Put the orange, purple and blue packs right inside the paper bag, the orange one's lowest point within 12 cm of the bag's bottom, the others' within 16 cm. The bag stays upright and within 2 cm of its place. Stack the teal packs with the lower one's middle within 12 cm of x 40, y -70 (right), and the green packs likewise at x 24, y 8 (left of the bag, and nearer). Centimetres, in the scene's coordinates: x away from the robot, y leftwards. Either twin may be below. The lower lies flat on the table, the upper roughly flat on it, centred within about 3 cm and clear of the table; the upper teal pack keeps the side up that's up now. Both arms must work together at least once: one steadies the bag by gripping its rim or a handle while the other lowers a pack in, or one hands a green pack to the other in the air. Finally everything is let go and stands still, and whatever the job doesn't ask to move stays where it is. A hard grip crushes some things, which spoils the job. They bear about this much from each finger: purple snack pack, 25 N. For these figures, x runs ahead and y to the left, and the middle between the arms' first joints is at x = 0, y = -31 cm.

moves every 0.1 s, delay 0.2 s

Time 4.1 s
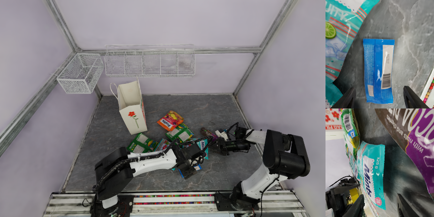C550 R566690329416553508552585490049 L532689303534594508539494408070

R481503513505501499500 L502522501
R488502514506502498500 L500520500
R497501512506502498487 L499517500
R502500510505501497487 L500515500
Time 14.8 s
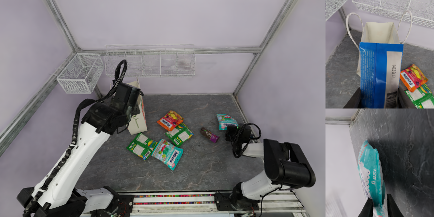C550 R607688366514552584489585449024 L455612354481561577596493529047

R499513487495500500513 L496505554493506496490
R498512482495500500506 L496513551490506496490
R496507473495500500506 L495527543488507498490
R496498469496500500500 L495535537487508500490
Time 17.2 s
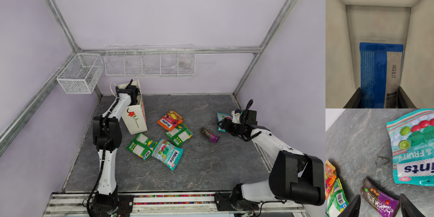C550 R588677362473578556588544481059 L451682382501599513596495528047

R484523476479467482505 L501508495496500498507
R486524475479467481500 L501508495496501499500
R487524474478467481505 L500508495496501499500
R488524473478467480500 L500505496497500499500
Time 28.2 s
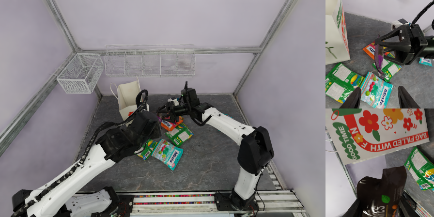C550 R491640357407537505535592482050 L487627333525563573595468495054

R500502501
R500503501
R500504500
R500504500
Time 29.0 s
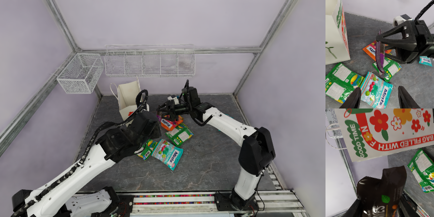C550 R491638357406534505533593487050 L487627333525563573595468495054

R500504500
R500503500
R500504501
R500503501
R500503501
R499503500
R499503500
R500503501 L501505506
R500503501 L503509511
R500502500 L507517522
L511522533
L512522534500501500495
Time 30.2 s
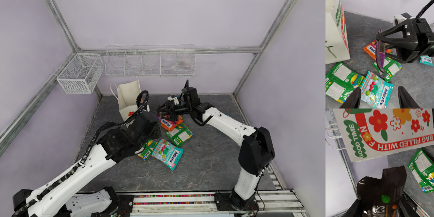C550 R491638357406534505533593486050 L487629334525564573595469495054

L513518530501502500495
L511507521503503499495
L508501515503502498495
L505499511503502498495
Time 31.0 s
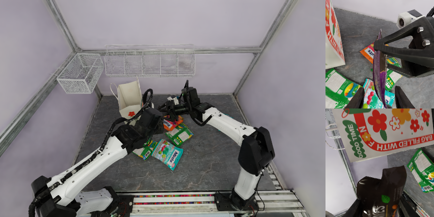C550 R491638357406535505534593486050 L491637343525564572595468495042

L501501507501500500495
L501501507501500500495
L501501507501500500495
L501501507501500500495
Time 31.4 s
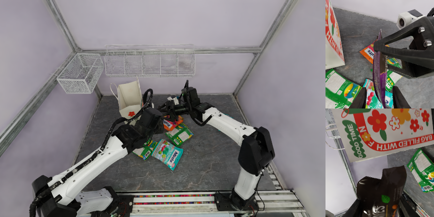C550 R491638357406535505534593486050 L491637344525564572595468495036

L501500505500500500495
L500500503500500501495
L500500502500500501495
L499500502500500501495
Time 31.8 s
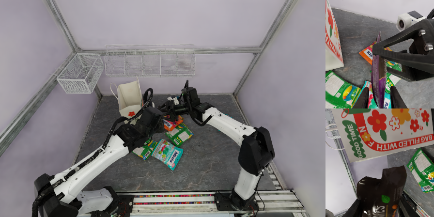C550 R491639357406535505534593486050 L492638345526564573595468494029

L498501502500499501495
L498500502500499501495
L497500502500499501495
L497500502500499501495
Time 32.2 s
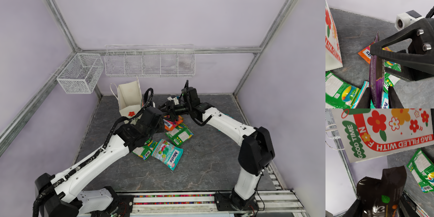C550 R491639357406535505534593486050 L492638345527564572594468494024

L497500502500499501495
L498500501500499501495
L498499500500499501495
R499499498 L499499500500500501495
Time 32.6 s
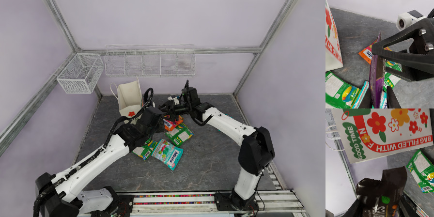C550 R491639358407535506534593486050 L492638346526564572595468494019

R499499498 L500498500500500500495
R499499498 L501498500501500500495
R499499498 L502497500501501499507
R499499498 L503497499
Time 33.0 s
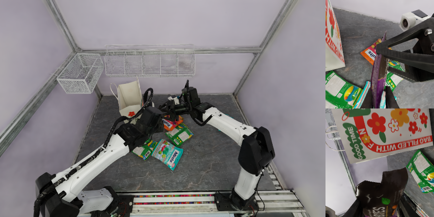C550 R491639358407535506534593486050 L491639346524565572595469496016

L504497499
L503497500
L503497500
L503497499
L503497500
L503497500
L503497500
L503497500
L503497500
L502497500
L501497501
L501497501
L501497501
L502497500
L502497500
L501497500
L501498501
L501498501
L501498501
L501498500
L501498501
L502498501
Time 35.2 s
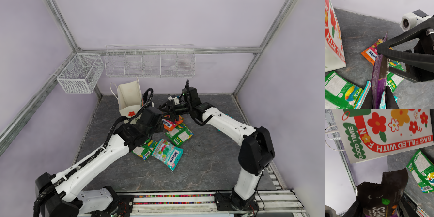C550 R491638358406535506534593486050 L490639346524564573595470495016

L501499501
L502499500
L501499501
R500500500500500500524
R501500500500500500524
R502501501501501499518
R507502507501504498505 L494508496497498504500
R515500511501505498500 L491511494495497506500
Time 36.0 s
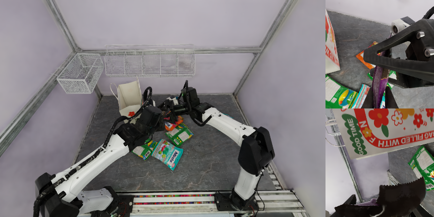C550 R489638355406533501533594486075 L494635347530560574593464492015

R520498511501505498500 L490512495495497506500
R533493508502505498500 L485505495497496507500
R546488507503506498500 L483498496498495507500
R549492500503508497500 L473478498502493509500
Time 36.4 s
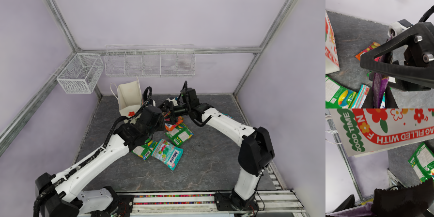C550 R491638354406533499533593485077 L493636347528561574594466493015

R546498492504508497500 L464460499506491510500
R538518478503511494495 L453443499509488513500
R533535470503514492495 L443438499510485516500
R531545467504518491495 L439448499507483517500
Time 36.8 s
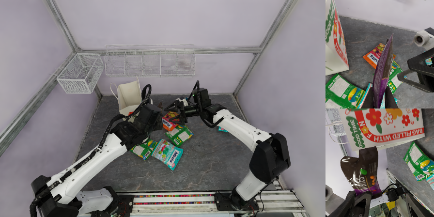C550 R504637351406534504533593484077 L487630346521561576596472496015

R529546470507521491495 L439462498503482517500
R529543474509524491495 L444482497497483515500
R530542477510526491495 L450494496493484513500
R530541480509527491495 L462503497492487510500
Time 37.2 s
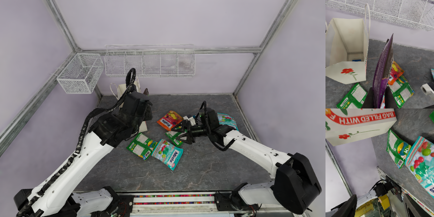C550 R513653331410543509540589478069 L472611347503553585598481508015

R531542481509528491495 L473508498492490508500
R529540487508528492495 L484512499493493507500
R528538491507527492495 L490511500495495505500
R519533504507525494495 L493508501496496504500
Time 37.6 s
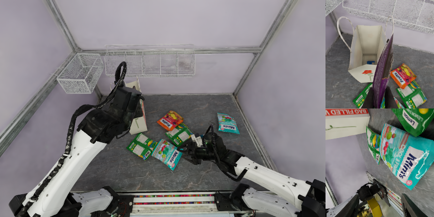C550 R521672311418552524547585475062 L462608346490555583597488520015

R512531513507524496495 L494506502497497503500
R503526526507520498495 L495506502497497503500
R496520533507518501495 L495506502497497502500
R494509535508515503495 L496505502498497502500
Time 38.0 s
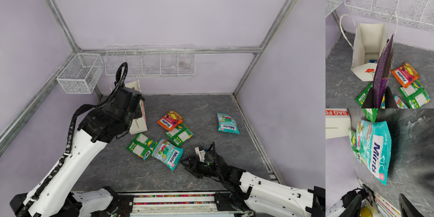C550 R524685303425558531551581472055 L461608346489556582597490520015

R494500532509513504495 L496503501
R498492528509511504500 L498500500
R501492523507510503500
R504493521506510502500
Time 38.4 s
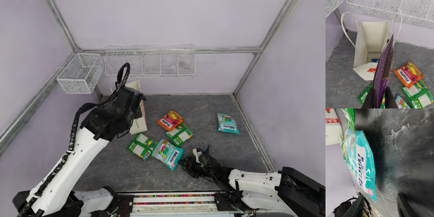C550 R522691307427558535550581470050 L460610346486558581597492523015

R505495519505510501500
R506497518504510500500
R507499518504510499500
R507499516504509499500
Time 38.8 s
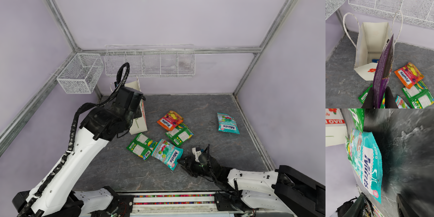C550 R521689309425555537547583471049 L460610346485557581597492523015

R505499512503507499500
R504499508502504499500
R503500505
R501500502
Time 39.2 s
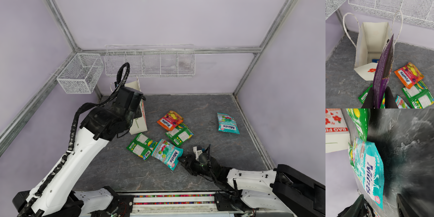C550 R521689311428554543546584471049 L460610346485557581597492523015

hold
hold
hold
hold
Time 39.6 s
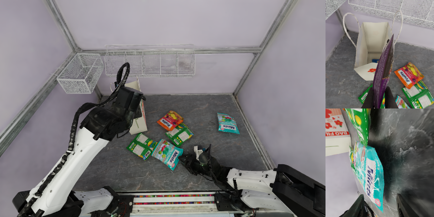C550 R522689313429555545546584470049 L460610346485557581597492523015

hold
hold
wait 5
R499498500
R499498501
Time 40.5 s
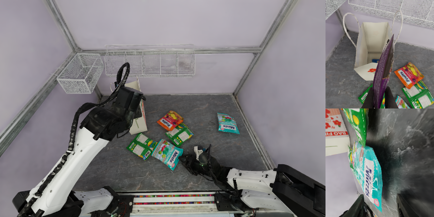C550 R522690312429555545546583470049 L460610346485557581597492523015

hold
R493501504 L498500508499500500500
R487503508 L495500515
R482505512 L491500528497500499500
R480502514501499502500 L490499537497502498500
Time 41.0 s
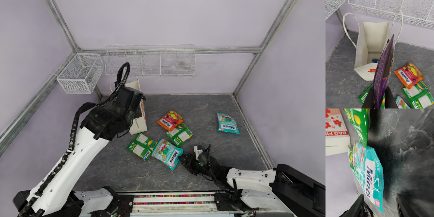C550 R522690313430556544547583470049 L459610347484558580597493524015

R482500511502499503500 L494497536497503497500
R487501507 L496499537497505497500
R491501505 L498500539496506496500
R494502503 L497500535496505497500
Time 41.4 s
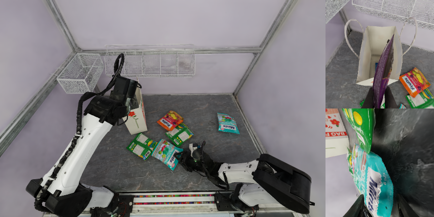C550 R516692318429555544547583470049 L454611359482562576596493528015

R497501500500500501487 L497508535494505497500
R499501498500500501487 L498516533491505497500
R500500498500500501493 L498517528490504497500
R501499497500500501484 L501525524489504498500
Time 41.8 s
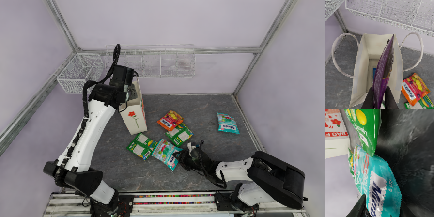C550 R514692318429555544547583471040 L452612371484565575596492528015

R503497496500500501484 L504533519488504498500
R503497496500500501491 L505531513489504499500
R504496496500500501478 L503535511487504497500
R504496495500500501478 L501538508486504495500
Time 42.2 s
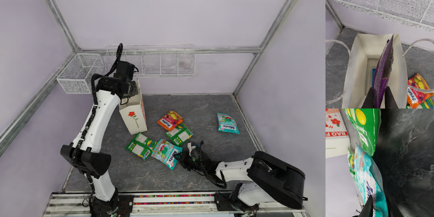C550 R514691318429555544547584471021 L452621381485573567596494528015

R504497495500500501488 L500533505487504495500
R504495495500500501491 L499537501485505493500
R504493494500500501492 L499540499483506491500
R504493494501500501492 L499534498485505491500
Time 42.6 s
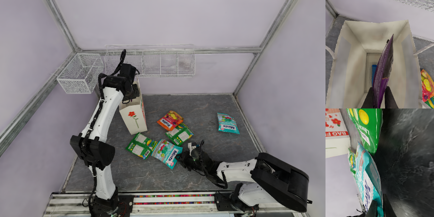C550 R515691318429556544547583470009 L451631384488580559596494528015

R504489490 L501538498484504490500
R506487486 L504541497483504490500
R507486486 L506539497484504490500
R509482490 L506542495484505492500
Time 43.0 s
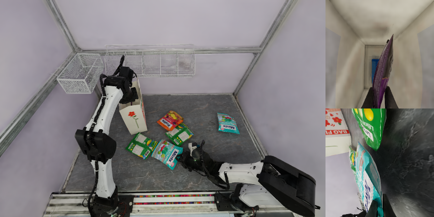C550 R515689316429556543548583471008 L449642385494588547596491528015

R510483493499503501492 L506541493485505493500
R511484494499503500492 L506536492487506494500
R508487496499503500492 L505530492489505495500
R505490498499503500492 L504529490488504496500
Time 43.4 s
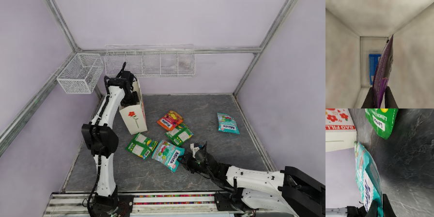C550 R517682312428554542547584473008 L450653386501593536596489527015

R502490500499503501492 L503528489488503497500
R500487502500503502492 L502527488488503498500
R498484504501503504492 L501523487489502499500
R497483504502503505492 L501519487490502499500
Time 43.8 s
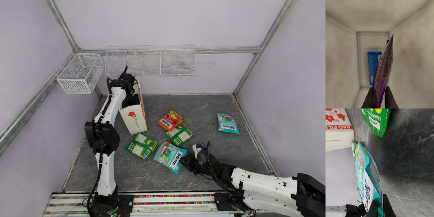C550 R520682310430558541550581471008 L451660386503596529596490525015

R497485504502502505492 L501516488491502498500
R496486504502502505492 L501517488491502499500
R496486505502502505492 L501518487490502499500
R495486505502502505492 L501518487490502499500
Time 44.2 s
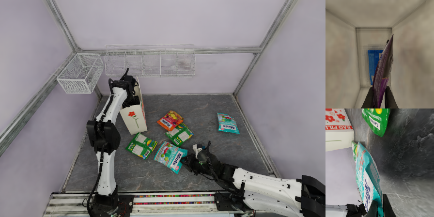C550 R520681310430558541550581470008 L451663385502597525596491525015

R495486505503502505492 L501515487491501499500
R495485505503502505492 L501511489493501498500
R495486505503502505492 L501507490494501498519
R496489505502502504492 L501507490494501498519
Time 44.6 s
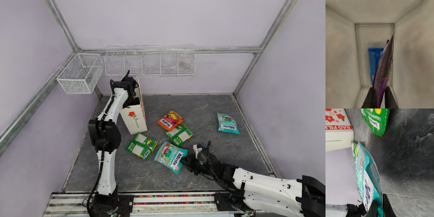C550 R520681310430558541550581470008 L451666384502598522597493525015

R497492504502501503492 L501507490494501498512
R498495502 L501507490494501498500
R499497501 L501507491495501498500
R499498501 L501506493496501499500
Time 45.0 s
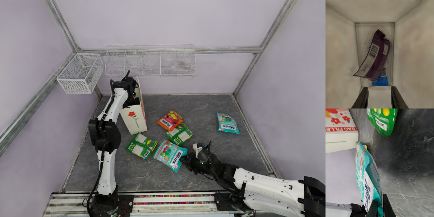C550 R519678311429556543547583470008 L451666384502598521597493525033

L500505495497500499500
L500505496
L499504498
L499503499
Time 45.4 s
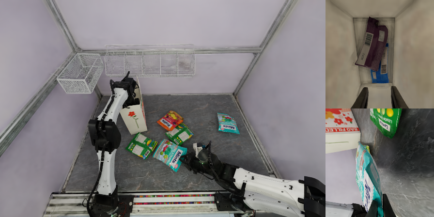C550 R519677311428554544546584471008 L451667382504598518597492524033

L500502499
hold
hold
hold
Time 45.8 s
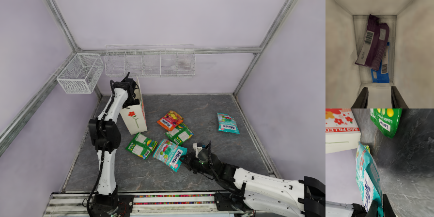C550 R519677311428554544546584471008 L451668381504599516597492524033

L500498501
L500498501
L500498501
L500498501
L500498501
L500498501
L500498501
L500498501
L500498501
L500498501
L500498501
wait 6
R505499502501502500493 L502493503503500500500
R511497505503503501492 L505488505505500499500
R525492514508508503493 L507472509510500499500
R539489521513512505492 L509457512515499498500
R555490529515517505493 L506439510520497500500
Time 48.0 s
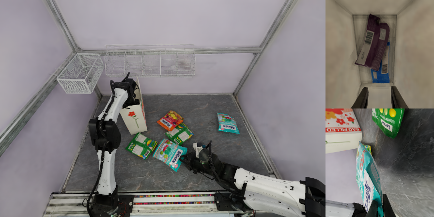C550 R520676312428552545545585473008 L451668382504599517597492524033

R561489534516520505493 L504426505523496502500
R565490537513523505493 L504418500526496506500
R564494536509523505493 L504417499527497509500
R564499535504522504493 L504425499527497510500
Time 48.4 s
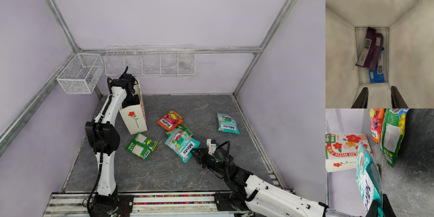C550 R540671324440538570532592478008 L452653384502594533596489525033

R563502534501522504493 L504435499525496511500
R561503534498522505493 L503444492522495510500
R559504534497521506493 L502449485520495508500
R559502536496522507493 L501453472516496505500
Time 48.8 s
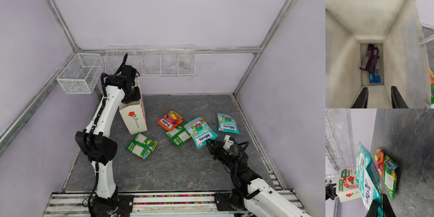C550 R561669336461534586522594473008 L454635382495585552597492523033

R560493541499523508493 L501452463515497502500
R560486544501524508493 L502457456514497500500
R560484544502524507493 L504463453514498500500
R556487539502523506493 L506475459512497500500
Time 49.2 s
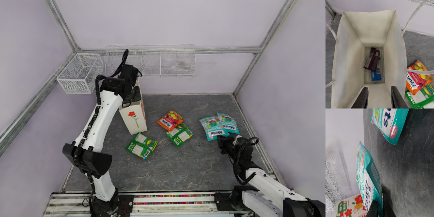C550 R582676347484543589510590458008 L456623372490578561597494523033

R553492534501522506493 L506483467511497501500
R544501526500519505493 L504490481510496501500
R537507521500517504493 L502494489508496501500
R524516513501512503493 L500493498507496500500
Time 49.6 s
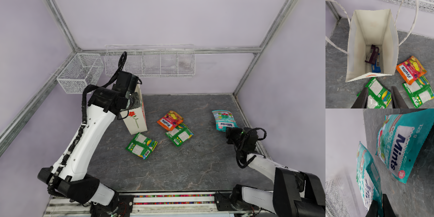C550 R599675359502544590496590456008 L458616357490573568597493522033

R515522508502508502493 L500492502506497499500
R509517504503505502493 L500492503506498499500
R507512501504504501493 L500492502505498499500
R505504498504504501493 L500493502505498500500
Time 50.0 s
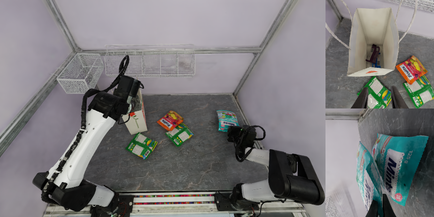C550 R606682363510547588490588453008 L459616355488571569597493523033

R504504497502503501493 L500492501505498500500
R504503496501503502493 L500493501505499500500
R503504496500503502493 L499495501503499499500
R503506495500503502493 L499497501
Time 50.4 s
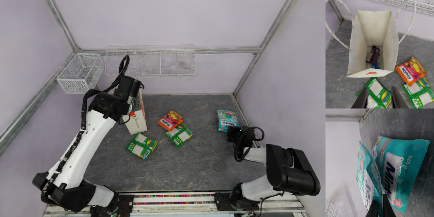C550 R606682364511544589490589456008 L459616355488570571597493524033

R503506495499503502493
R503506495
R502504497
R502503498
